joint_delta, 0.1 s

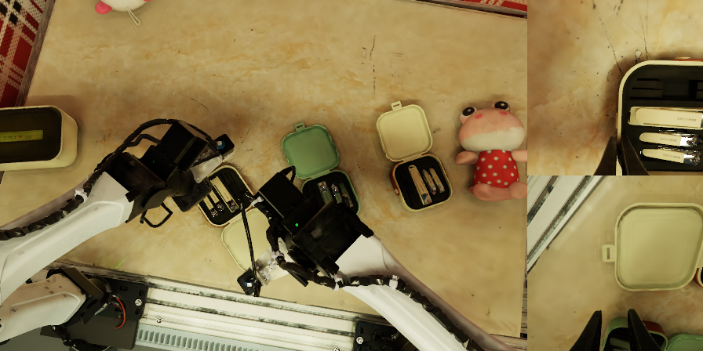R joints 54 94 66 -61 -8 -82, 150 -55 88, -12 11 -99, 71 70 -1, 23. L joints -31 89 46 -31 3 12, 253 145 32, 19 -19 -96, -68 -73 1, 3. Camera 153 -4 750, 18 3 -98, 16 -99 0

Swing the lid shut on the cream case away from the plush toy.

R500500500500500500499 L496493511515508509497
